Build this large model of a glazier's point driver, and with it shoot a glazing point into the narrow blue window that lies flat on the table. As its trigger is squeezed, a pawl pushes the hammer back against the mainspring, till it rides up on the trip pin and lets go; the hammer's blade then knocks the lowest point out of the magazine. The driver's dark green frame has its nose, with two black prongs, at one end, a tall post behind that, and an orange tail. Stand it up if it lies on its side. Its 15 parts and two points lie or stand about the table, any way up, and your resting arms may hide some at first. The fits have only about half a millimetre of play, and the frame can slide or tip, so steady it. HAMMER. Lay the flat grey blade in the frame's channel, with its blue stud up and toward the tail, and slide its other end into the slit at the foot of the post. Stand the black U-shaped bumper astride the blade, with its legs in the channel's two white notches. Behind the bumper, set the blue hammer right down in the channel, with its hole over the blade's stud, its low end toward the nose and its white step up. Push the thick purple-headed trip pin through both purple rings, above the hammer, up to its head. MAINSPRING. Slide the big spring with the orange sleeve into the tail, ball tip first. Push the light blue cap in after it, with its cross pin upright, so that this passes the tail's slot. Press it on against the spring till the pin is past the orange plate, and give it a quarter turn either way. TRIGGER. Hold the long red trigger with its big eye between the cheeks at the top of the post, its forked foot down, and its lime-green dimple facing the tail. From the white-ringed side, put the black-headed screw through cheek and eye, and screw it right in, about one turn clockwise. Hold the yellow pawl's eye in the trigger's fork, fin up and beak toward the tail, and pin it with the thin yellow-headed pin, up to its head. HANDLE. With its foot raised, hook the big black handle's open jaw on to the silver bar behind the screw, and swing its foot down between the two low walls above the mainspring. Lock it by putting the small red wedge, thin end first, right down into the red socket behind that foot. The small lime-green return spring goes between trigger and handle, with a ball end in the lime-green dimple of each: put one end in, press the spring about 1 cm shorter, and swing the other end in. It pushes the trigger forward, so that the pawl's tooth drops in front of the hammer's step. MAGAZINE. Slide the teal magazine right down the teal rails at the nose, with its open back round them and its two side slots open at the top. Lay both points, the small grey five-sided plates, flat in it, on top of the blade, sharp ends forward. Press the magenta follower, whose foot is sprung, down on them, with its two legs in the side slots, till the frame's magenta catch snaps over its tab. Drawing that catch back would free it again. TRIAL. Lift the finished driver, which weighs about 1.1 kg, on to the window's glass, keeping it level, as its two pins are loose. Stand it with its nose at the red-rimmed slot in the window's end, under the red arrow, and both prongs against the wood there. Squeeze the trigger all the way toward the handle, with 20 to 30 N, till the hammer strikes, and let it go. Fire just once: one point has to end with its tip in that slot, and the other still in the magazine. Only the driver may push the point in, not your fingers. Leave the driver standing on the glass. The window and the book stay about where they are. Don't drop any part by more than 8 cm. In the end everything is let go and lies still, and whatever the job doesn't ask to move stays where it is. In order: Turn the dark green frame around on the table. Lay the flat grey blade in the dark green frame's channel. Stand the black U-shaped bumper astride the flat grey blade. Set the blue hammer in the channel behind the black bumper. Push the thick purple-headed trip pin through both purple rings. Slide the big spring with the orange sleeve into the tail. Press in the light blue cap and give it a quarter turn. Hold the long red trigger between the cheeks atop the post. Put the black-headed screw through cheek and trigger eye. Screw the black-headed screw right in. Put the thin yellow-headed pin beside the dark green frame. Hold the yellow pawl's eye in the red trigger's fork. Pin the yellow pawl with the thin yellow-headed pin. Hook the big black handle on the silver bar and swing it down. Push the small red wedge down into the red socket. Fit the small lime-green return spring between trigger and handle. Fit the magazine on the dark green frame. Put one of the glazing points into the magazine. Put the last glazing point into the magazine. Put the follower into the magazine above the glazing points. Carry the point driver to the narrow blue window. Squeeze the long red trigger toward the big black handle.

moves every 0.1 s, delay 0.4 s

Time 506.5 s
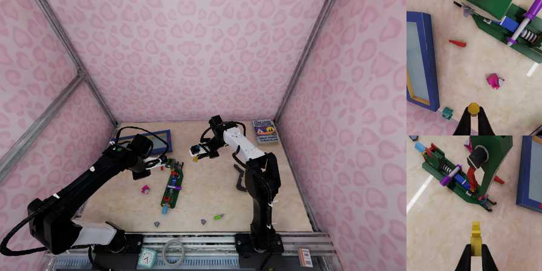C550 R494681366435575493459472587013 L433678345496595530531530410010

hold
L498501502499495498492
L497501503498489496492
L498504503496484494492
L501506502495481493492
L503508500494480492492
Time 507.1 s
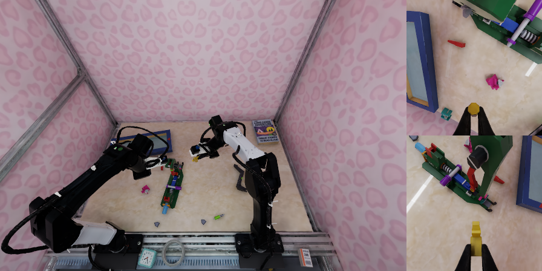C550 R494681366435575493459472587013 L433679345496596529532529410010

L503508499493480493492
L503507498493479493492
L503507498493479493492
L502507497493479494492
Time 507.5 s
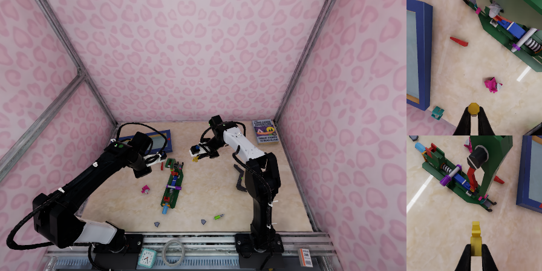C550 R494681366435575493459472587013 L433681347497597525548523416010

L502507497492480494492
L502508497491479494492
L502508497491478494492
L502509497490476494492
